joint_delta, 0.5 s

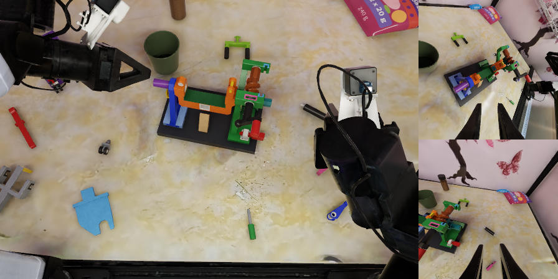R joints 51 53 48 -35 47 21, 254 -183 246, 90 -6 -43, 2 -98 18, 25. L joints -6 90 77 -48 51 13, 343 140 221, 23 -80 -56, -61 -56 56, 24. Camera -2 12 712, 41 1 -91, 1 -100 -1

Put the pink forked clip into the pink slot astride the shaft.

R444574631260348073501 L718296291430684999499
